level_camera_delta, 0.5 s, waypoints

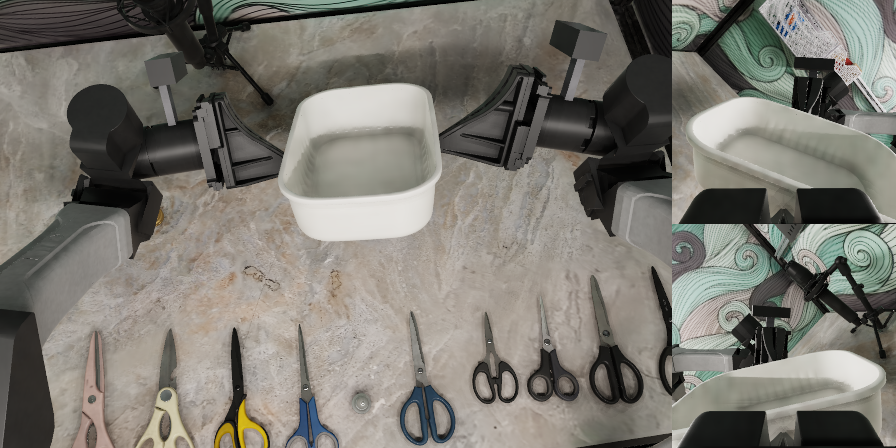R 118 543 283, -99 0 16, 11 69 71, 0. L -54 571 269, 98 1 18, 12 -75 -65, 0. Camera 735, 0 94 33, 100 0 0

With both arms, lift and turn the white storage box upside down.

R490505482454498508500 L520480481461501490500
